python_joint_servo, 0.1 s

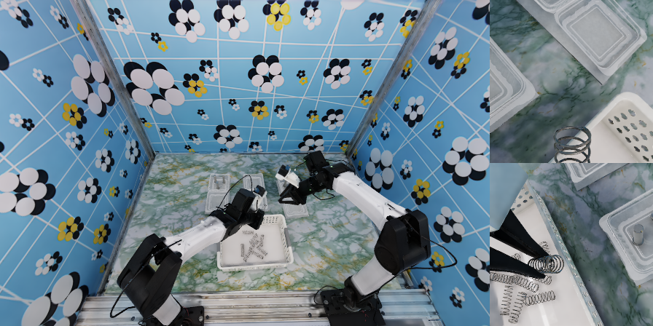R joints 14 95 79 -54 -41 -34, 330 -111 194, 9 70 -71, 84 -44 -32, 31. L joints -44 94 58 -6 10 -8, 306 -26 131, 40 -62 -68, -70 -68 22, 15. Camera -74 84 878, 66 -7 -75, -10 -99 1
right.servo_j([0.247, 1.662, 1.383, -0.944, -0.717, -0.600])
right.gripper.move(0.031)
left.servo_j([-0.764, 1.649, 1.020, -0.111, 0.171, -0.137])
left.gripper.move(0.015)

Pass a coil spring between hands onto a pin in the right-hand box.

right.servo_j([0.262, 1.672, 1.387, -0.927, -0.711, -0.582])
left.servo_j([-0.688, 1.656, 0.910, 0.308, 0.298, -0.063])
left.gripper.move(0.000)
